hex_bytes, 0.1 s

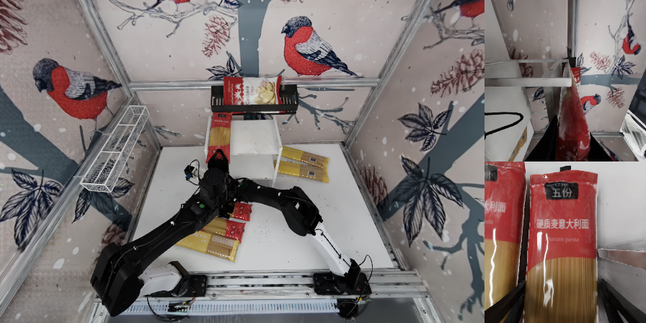R -113 885 447, -48 87 9, 20 0 98, 94. L -91 546 485, -4 1 100, 2 -100 2, 26. Camera 900, -1 77 64, 100 1 0

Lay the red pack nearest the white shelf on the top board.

8077FE8108008008000008007FB80080F800806FFF
